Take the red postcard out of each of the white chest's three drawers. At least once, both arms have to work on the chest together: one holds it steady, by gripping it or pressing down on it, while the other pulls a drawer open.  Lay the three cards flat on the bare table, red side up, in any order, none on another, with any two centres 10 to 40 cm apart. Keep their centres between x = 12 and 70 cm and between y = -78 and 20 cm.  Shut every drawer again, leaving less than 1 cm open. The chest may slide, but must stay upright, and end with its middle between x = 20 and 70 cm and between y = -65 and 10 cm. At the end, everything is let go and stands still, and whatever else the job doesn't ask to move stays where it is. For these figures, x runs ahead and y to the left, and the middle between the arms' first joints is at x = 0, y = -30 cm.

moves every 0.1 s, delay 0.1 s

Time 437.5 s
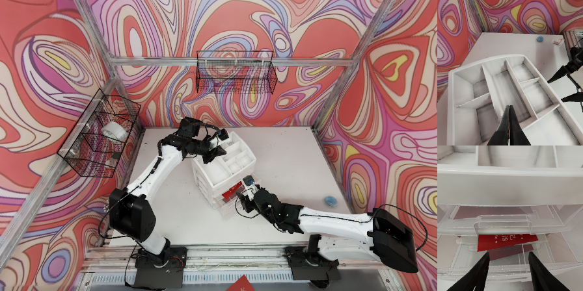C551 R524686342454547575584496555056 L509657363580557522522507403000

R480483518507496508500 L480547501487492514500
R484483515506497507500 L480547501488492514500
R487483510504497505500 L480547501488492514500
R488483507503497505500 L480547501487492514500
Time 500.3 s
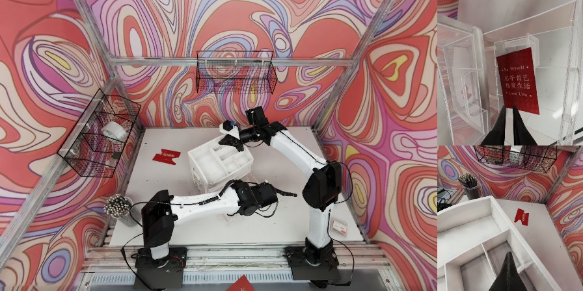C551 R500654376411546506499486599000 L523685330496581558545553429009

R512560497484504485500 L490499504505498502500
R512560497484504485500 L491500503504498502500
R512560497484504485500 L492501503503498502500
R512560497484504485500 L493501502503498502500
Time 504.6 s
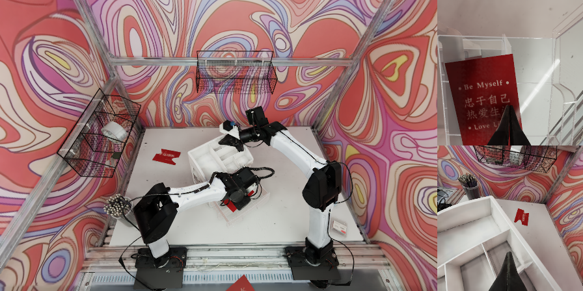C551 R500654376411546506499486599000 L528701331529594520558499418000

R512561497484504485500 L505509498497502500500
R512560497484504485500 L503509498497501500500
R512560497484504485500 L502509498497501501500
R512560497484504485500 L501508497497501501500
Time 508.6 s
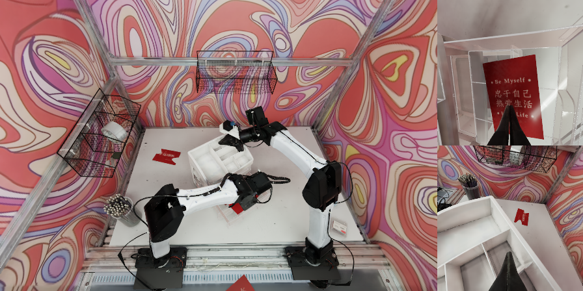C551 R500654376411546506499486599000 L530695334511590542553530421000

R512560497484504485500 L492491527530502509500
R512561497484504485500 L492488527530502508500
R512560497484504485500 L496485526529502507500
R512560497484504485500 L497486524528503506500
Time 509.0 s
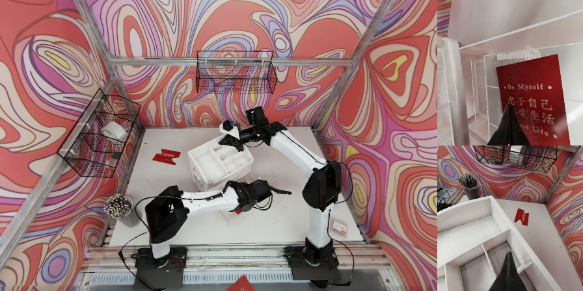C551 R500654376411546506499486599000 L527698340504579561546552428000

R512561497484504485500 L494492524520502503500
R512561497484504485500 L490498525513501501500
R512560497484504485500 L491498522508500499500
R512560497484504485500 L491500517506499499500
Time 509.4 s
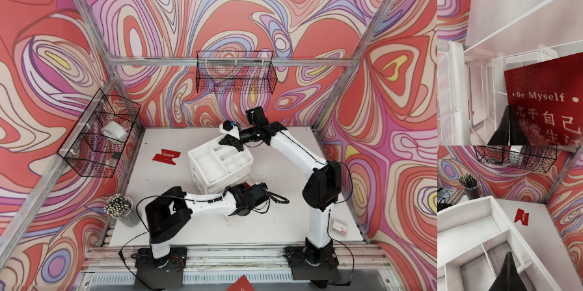C551 R500654376411545506499486599000 L525701344503570571540565435000

R512561497484504485500 L494502511504498498500
R512560497484504485500 L495508505503498499500
R512560497484504485500 L495513499500499500500
R512560497484504485500 L495518495497500501500
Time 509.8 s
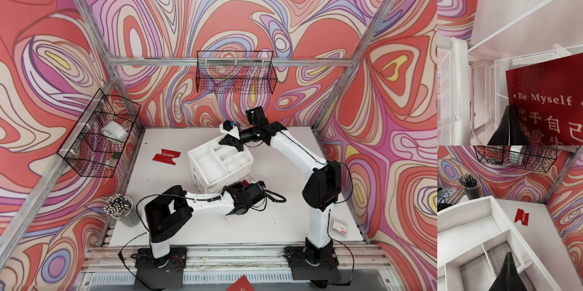C551 R500654376411545506499486599000 L524702348503566575542567439000

R512560497484504485500 L498519488488501498500
R512560497484504485500 L501520481480501494500
R512560497484504485500 L504519477475502491500
R512561497484504485500 L506519473471503489500
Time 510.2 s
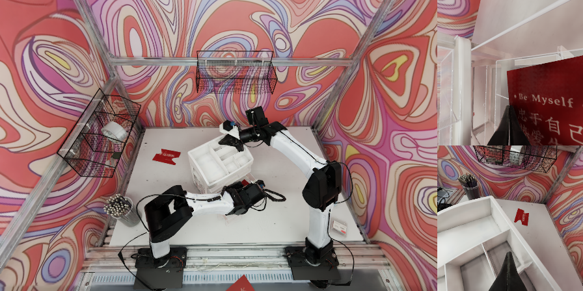C551 R500654376411545506499486599000 L525702348504567574546565439000

R512561497484504485500 L507518471470504488500
R512560497484504485500 L507516471470504488500
R512560497484504485500 L504513473475504492500
R512560497484504485500 L502510474479504495500
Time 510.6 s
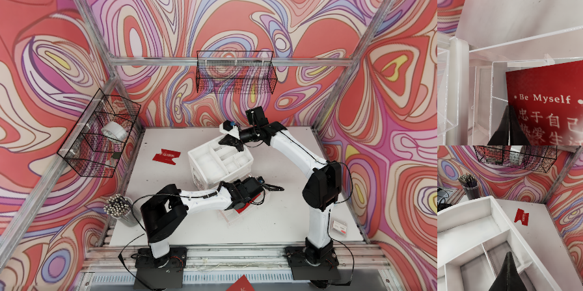C551 R500654376411545506499486599000 L527701346513577563553548430000

R512561497484504485500 L494506477481504499500
R512561497484504485500 L487503480482504502500
R512561497484504485500 L483501479481502504514
R512560497484504485500 L480499478480501507506
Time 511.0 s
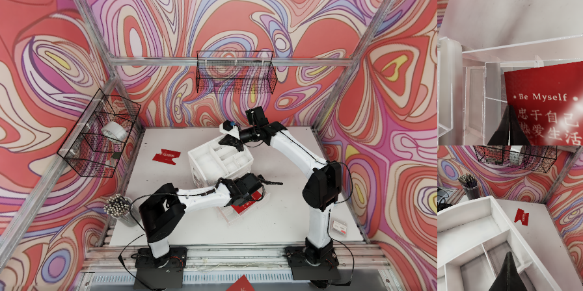C551 R500654376411545506499486599000 L528701344518583553554537424001

R512560497484504485500 L477498476480500509500
R512561497484504485500 L476498474481499510500
R512561497484504485500 L479496478482497510514
R512561497484504485500 L483495480482496509514
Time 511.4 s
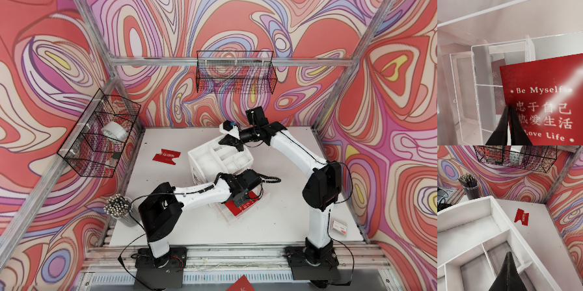C551 R500654376411545506499486599000 L524701338512592538550527418005

R512561497484504485500 L486494480481496509521
R512560497484504485500 L486494479481496508514
R512561497484504485500 L490494476479497508539
R512561497484504485500 L493495475479497508533
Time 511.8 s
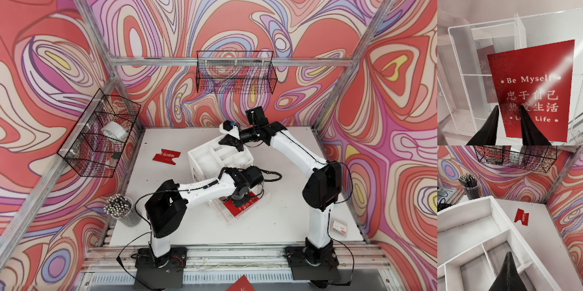C551 R500654376411545506499486599000 L522700333504598522550517415036

R512560497484504485500 L495495478481498506517
R512560497484504485500 L496498483484499504515
R512560497484504485500 L497499488487499502514
R512560497484504485500 L499499492490499501508
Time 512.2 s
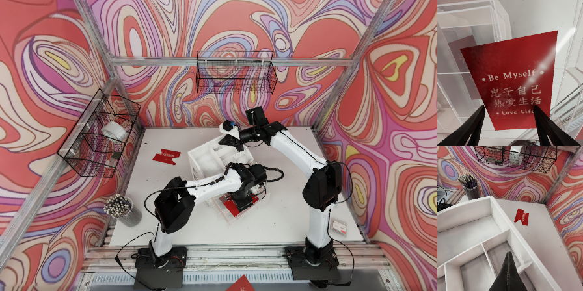C551 R500654376411545506499486599000 L523701329500600505551505414071

R512560497484504485500 L499501494492500500500
R512560497484504485500 L499503496494500500500
R512560497484504485500 L498505497495500500500
R512561497484504485500 L498506498496501500500
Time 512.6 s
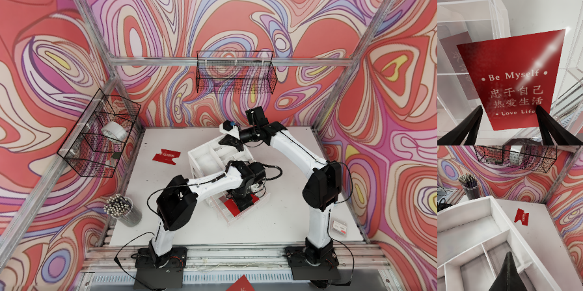C551 R500654376411545506499486599000 L524701328500600500552500415075

R512560497484504485500 L498506497497501501500
R512560497484504485500 L497505497
R512561497484504485500 L497505497497501501500
R512560497484504485500 L497505497497501501500
R512560497484504485500 L497505497497501501500
R512561497484504485500 L497505497498501501500
R512560497484504485500 L497505497498501501500
R512560497484504485500 L497505497497501501500
R512560497484504485500 L500504498496501501500
R512561497484504485500 L502503499495501500500
R512561497484504485500 L505502499494501499500
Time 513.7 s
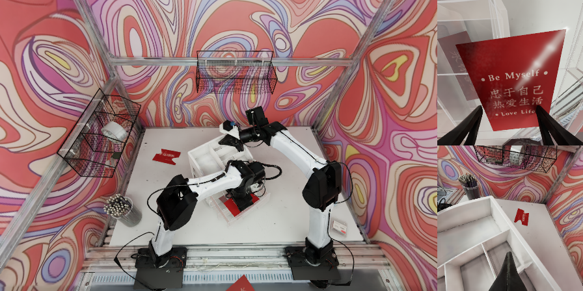C551 R500654376411545506499486599000 L524701328501600499553499415075

R512561497484504485500 L506501497494501498493
R512561497484504485500 L507500495494501497493
R512560497484504485500 L507499495495502497493
R512560497484504485500 L506498494495502497500
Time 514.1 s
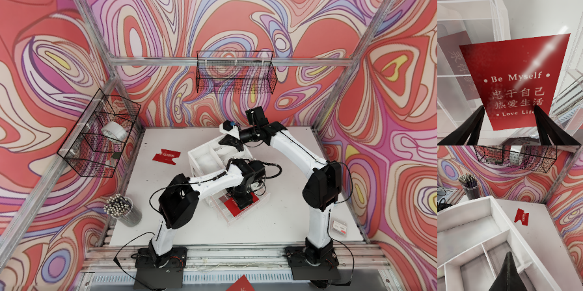C551 R500654376411545506499486599000 L524701329500600496553497415068

R512561497484504485500 L505499494496502498500
R512561497484504485500 L504499494496502498500
R512560497484504485500 L504499495496502498500
R512560497484504485500 L504499495496501498500
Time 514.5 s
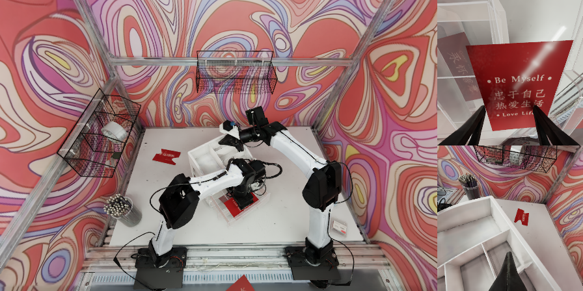C551 R500654376411545506499486599000 L524701329501600496553496415066

R512561497484504485500 L503499495497501498500
R512560497484504485500 L503499496497501498500
R512560497484504485500 L502499497
R512561497484504485500 L502499497
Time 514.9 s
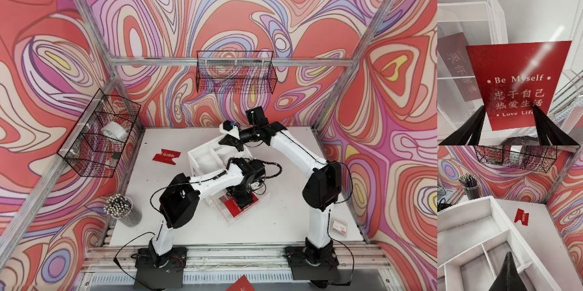C551 R500654376411545506499486599000 L524701329501600494553494415066

R512561497484504485500 L502500497
R512560497484504485500 L502500497
R512560497484504485500 L505498497500502498500
R512561497484504485500 L508496497501503496500
R512561497484504485500 L509494498503505492495
R512561497484504485500 L510492499505506488495
R512561497484504485500 L511490499507506484495
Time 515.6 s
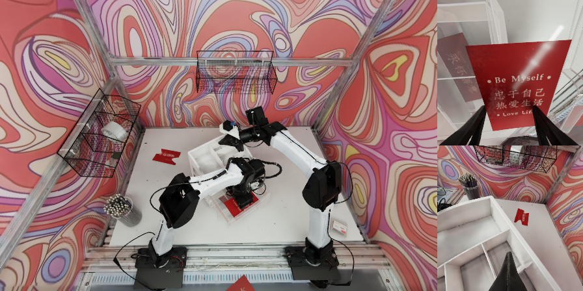C551 R500654376411545506499486599000 L524701329502600494552494415064

R512561497484504485500 L512487498508506481500
R512561497484504485500 L512485498508505480500
R512560497484504485500 L512482497508505480500
R512561497484504485500 L512481497508503480495
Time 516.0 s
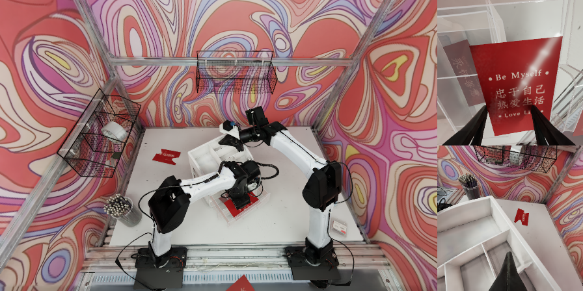C551 R500654376411545506499486599000 L524701329513599501548494412061

R512560497484504485500 L511479496507502481495
R512560497484504485500 L510476494506501481495
R512561497484504485500 L509474492504500482500
R512560497484504485500 L508473490502498485495
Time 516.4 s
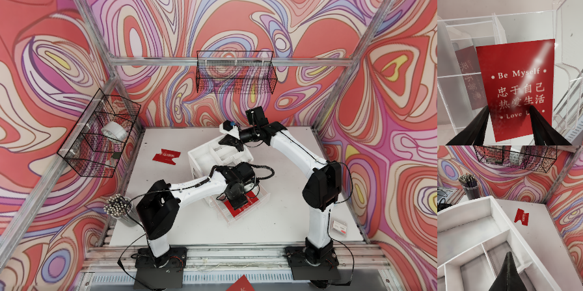C551 R500654376411545506499486599000 L523700329524597508547495412056

R512560497484504485500 L507473488499495488500
R512560497484504485500 L509474485496493490495
R512560497484504485500 L510474483494491491500
R512561497484504485500 L512472481493492491494
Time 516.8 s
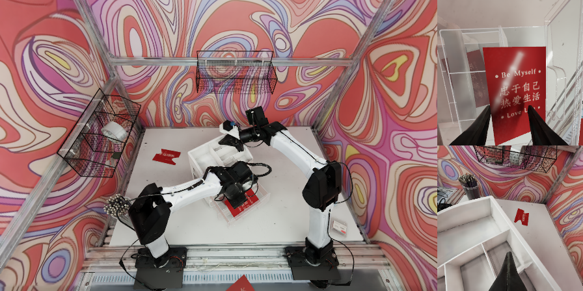C551 R500654376411545506499486599000 L524696330529595511551494415051

R512560497484504485500 L513469478492494490500
R512561497484504485500 L515468476492496490494
R512561498484504485500 L515468473492498489500
R512561498484504485500 L515470473492500489494
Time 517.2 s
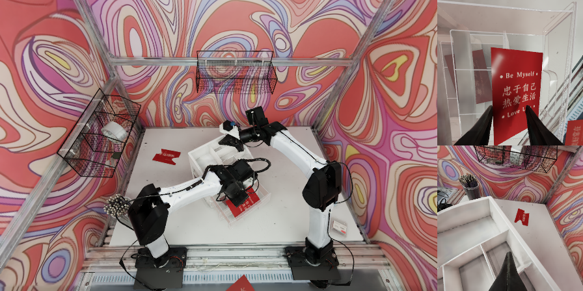C551 R500654376411545505499486599000 L525692329532594511558490419044

R512560498484504485500 L514473472492501490495
R512560498484504485500 L514477471493502492490
R512561498484504485500 L515480471494502493492
R512561498484504485500 L513483472496502494487
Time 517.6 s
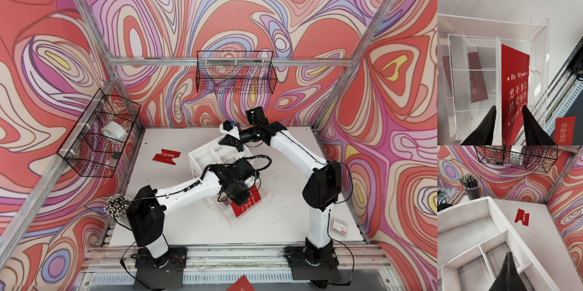C551 R500654376411545505499486599000 L529688324537593505557482420034

R512560498484504485500 L507484489501498497491
R512561498484504485500 L501484501505496498480
R512561498484504485500 L498485507507496499484
R512561498484504485500 L497485509507496499484
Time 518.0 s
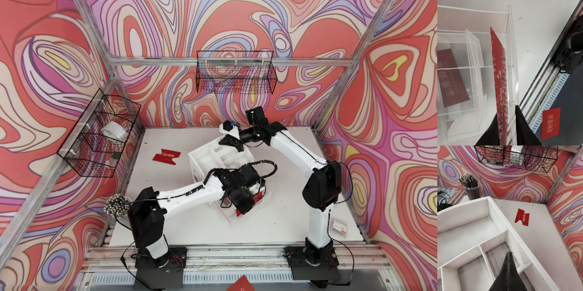C551 R500654376411545505499486599000 L532688317539592498553476419012

R511561498484504485500 L496485510507496499493
R511561498484504485500 L496485508506497499500
R512561498484504485500 L496485506505498499500
R512561498484504485500 L493477507505497500500
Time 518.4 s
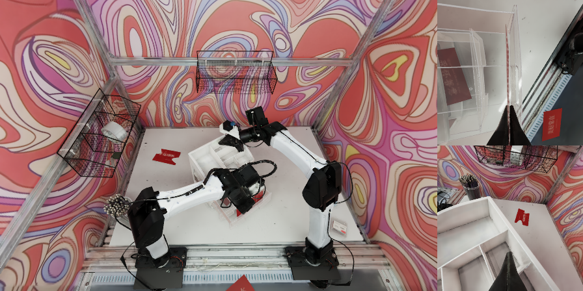C551 R500654376411545505499486599000 L531688318538593500555477420001

R512561498484504485500 L490470510506497501500
R511561498484504485500 L488458510511496501500
R512561498484504485500 L486450510517496500500
R512561498484504485500 L487441505521496497500
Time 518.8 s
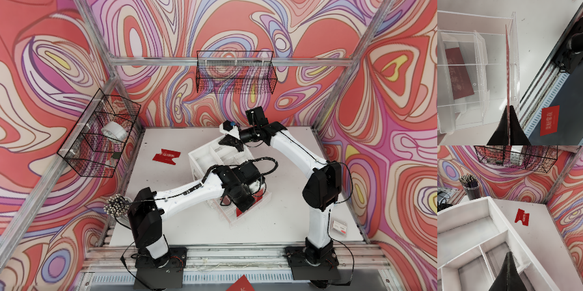C551 R500654376411545505499486599000 L531683318536593501556479419001

R512560498484504485500 L487433501523497495500
R511561498484504485500 L489445503519497494500
R511561497484504485500 L492460505514496495500
R512561498484504485500 L489479510510494498500
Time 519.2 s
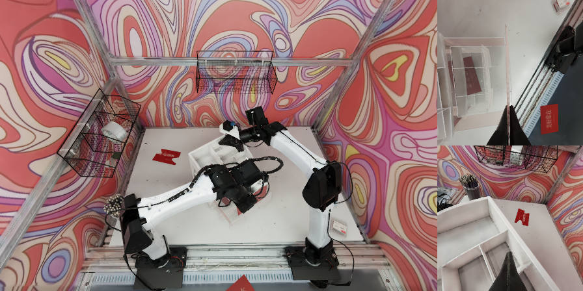C551 R500654376411545505499486599000 L530669315541591511552487416001

R512561498484504485500 L489486512509494500500
R512561498484504485500 L491485513509494499500
R512561498484504485500 L491485512509494499500
R512560498484504485500 L492485511508495499500
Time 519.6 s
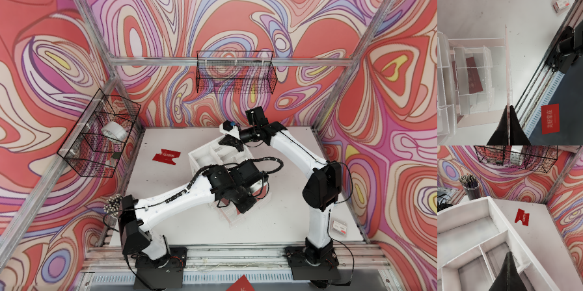C551 R500654376411545505499486599000 L529669316540591513553489416001

R512561498484504485500 L494486509506496498500
R511561497484504485500 L496491506504497499500
R511561497484504485500 L499496503
R512561498484504485500 L500500502
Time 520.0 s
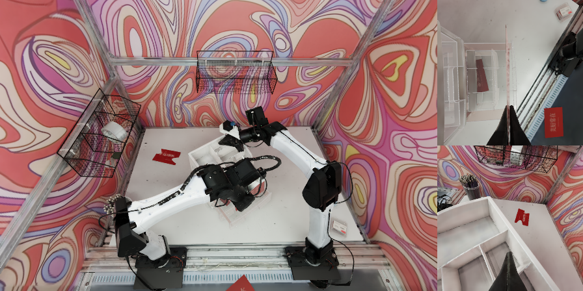C551 R500654376411545505499486599000 L528665318541589520555493417001

R512561498484504485500
R512561498484504485500
R512561498484504485500 L501502499
R512561498484504485500 L501502500
R512561498484504485500 L501502500
R512561498484504485500 L501502500
R511561498484504485500 L501502499
R511560497484504485500 L501502499
R511560498484504485500 L501502500
R512561498484504485500 L501502500
R512561498484504485500
R512561498484504485500
R512561498484504485500
R512561498484504485500
R512561498484504485500
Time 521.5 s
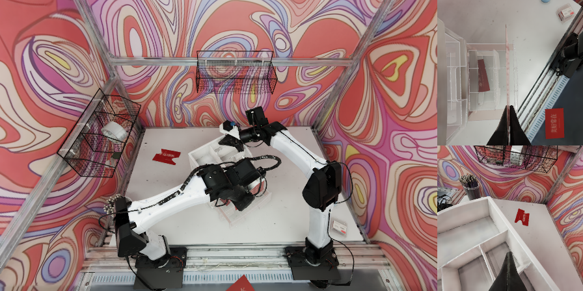C551 R500654376411545505499486599000 L528665318540589521556494417001

R511561498484504485500
R511561498484504485500
R511561498484504485500
R512561498484504485500 L487499495498497501500
R512561498484504485500 L474499489496494502500
R512560498484504485500 L462499484494492503500
R512561498484504485500 L453498480493490504500
R512561498484504485500 L449497479493490504500
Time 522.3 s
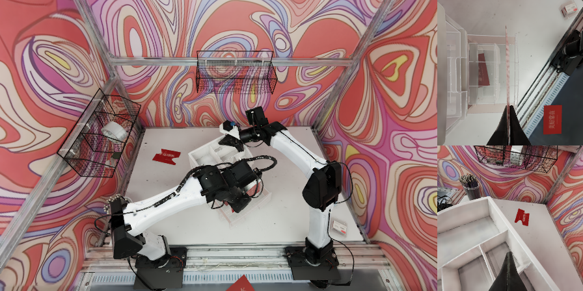C551 R500654376411545505499486599000 L523665316538590520559492420001

R512561498484504485500 L448499478493490504500
R511561497484504485500 L447502478492490504500
R511560497484504485500 L459504482493492504500
R512561498484504485500 L460505482494491503500
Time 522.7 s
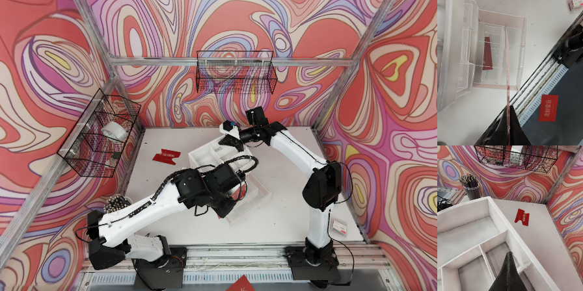C551 R500654376411545505499486599000 L509662310536592519566489426001

R512561498484504485500 L458508480493491503500
R512561498484504485500 L452510478493489504500
R512560498484504485500 L461506482494491503500
R512561498484504485500 L461509483494490502500
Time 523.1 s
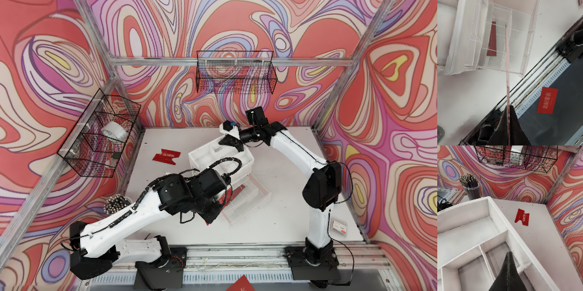C551 R500654376411545505499486599000 L498662306534593518572487432001

R512561498484504485500 L459514485494487503500
R511561498484504485500 L455517484494486503500
R511560498484504485500 L457517489495482501500
R511561498484504485500 L461520497496478500500
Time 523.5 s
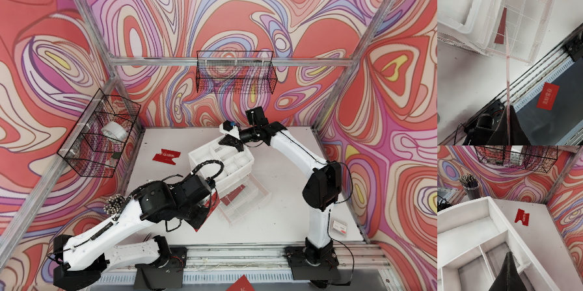C551 R500654376411545505499486599000 L487664302532593518580484442001

R512560498484504485500 L469524507497475500500
R512561498484504485500 L478524515498474500500
R512560498484504485500 L485522523500474498500
R512560498484504485500 L490520531502474497500
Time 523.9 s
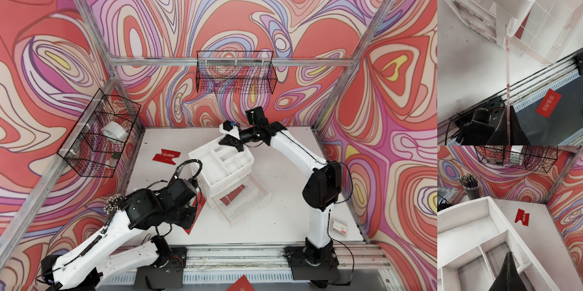C551 R500654376411545505499486599000 L478670304528593522591481464001

R512560498484504485500 L491519535505474496500
R512561498484504485500 L492517538507474495500
R511560498484504485500 L491516540508474494500
R511560498484504485500 L489514542509474493500
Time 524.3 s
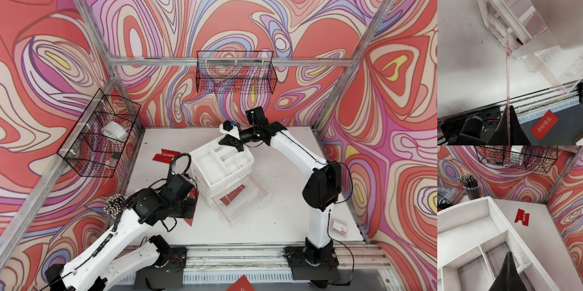C551 R500654376411545505499486599000 L475677315524592531597478489001

R512560498484504485500 L488513543510474493500
R512560498484504485500 L487513543510475492500
R512560498484504485500 L486513544510475492500
R511560498484504485500 L485512546510475492500
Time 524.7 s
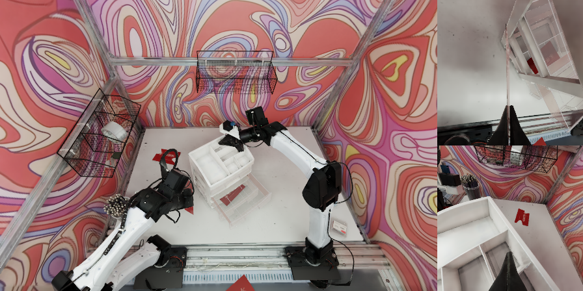C551 R500654376411545505499486599000 L471681327520588542595472514001

R511560498484504485500 L484511546511475491500
R511560498484504485500 L482510547511475491500
R512560498484504485500 L479510546511475490500
R512560499484504485500 L478508546512475490500
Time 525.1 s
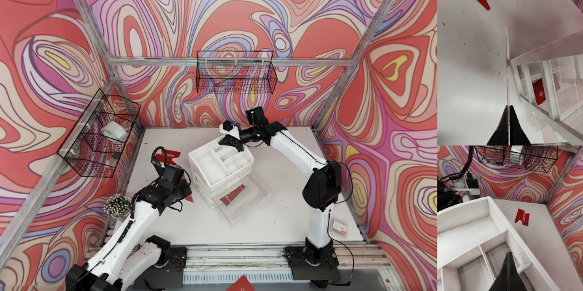C551 R500654376411545505499486599000 L466686340514585551586464536001

R512560499484504485500 L485504533510483492500
R511560498485504485500 L485504532510483492500
R511560498485504485500 L481504534510482492500
R511560498485504485500 L483505527508485493500
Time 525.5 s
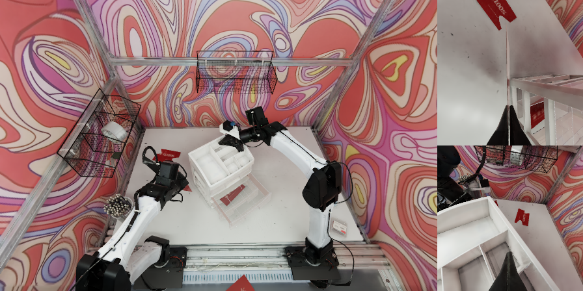C551 R500654376411545505499486599000 L460689351510580560574454549001

R512560499484504485500 L481507528508484492500
R512561498484504485500 L479506530509483491500
R512560498484504485500 L482505525508486492500
R512560498484504485500 L480507526508485491500
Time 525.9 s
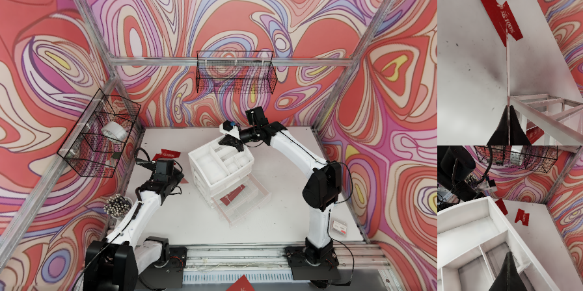C551 R500654376411545505499486599000 L453691360504576565561447559001

R512561498484504485500 L478506528510484490500
R512560498484504485500 L482505523509486492500
R512560498484504485500 L479507524509485491500
R512561498484504485500 L476505526511484490500
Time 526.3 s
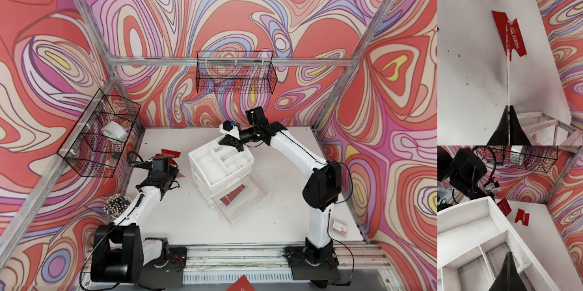C551 R500654376411545505499486599000 L446694367499573569547439564001

R511560498484504485500 L478504522509486491500
R511560498484504485500 L475505521509486492500
R512560498484504485500 L472504522510486492500
R512560498484504485500 L475504518509488493500
